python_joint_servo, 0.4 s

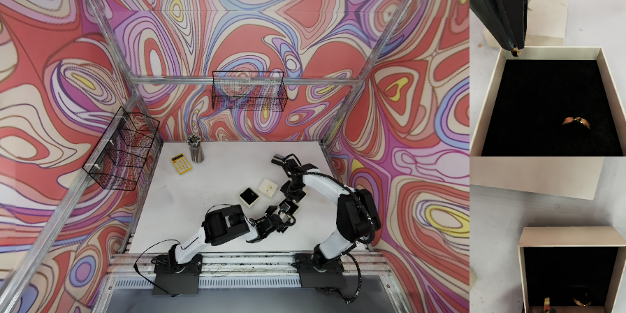R joints 19 96 65 -60 0 67, 274 -216 78, -1 0 -100, -75 -66 0, 2. L joints -73 131 60 45 -21 -10, 223 -188 12, 60 -68 -42, -75 -66 0, 82. Camera -112 67 907, 63 -1 -78, -1 -100 0
right.servo_j([0.326, 1.676, 1.143, -1.040, -0.004, 1.165])
right.gripper.move(0.002)
left.servo_j([-1.274, 2.295, 1.054, 0.785, -0.371, -0.173])
left.gripper.move(0.082)

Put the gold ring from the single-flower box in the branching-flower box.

right.servo_j([0.325, 1.709, 1.079, -0.947, -0.004, 1.164])
right.gripper.move(0.000)
left.gripper.move(0.079)
